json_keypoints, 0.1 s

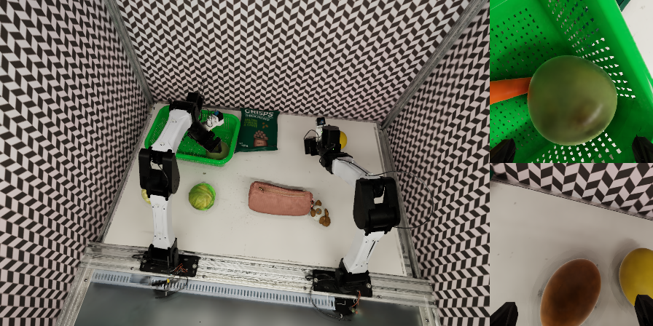R 535 -223 101, 80 0 -60, 16 -97 21, 90. L 450 225 117, 12 -33 -94, -60 -78 19, 93. Camera -129 42 978, 51 3 -86, 10 -99 2
{"right": {"points": [438.4, -222.9, 172.7, 526.1, -169.6, 89.7, 543.4, -275.6, 112.4]}, "left": {"points": [435.5, 263.9, 229.2, 416.1, 180.7, 127.7, 483.9, 268.6, 105.7]}}

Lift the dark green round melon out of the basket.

{"right": {"points": [438.4, -223.0, 172.7, 526.1, -169.3, 89.8, 543.5, -275.9, 112.7]}, "left": {"points": [440.1, 267.2, 221.1, 416.0, 181.0, 123.1, 484.6, 267.1, 96.0]}}
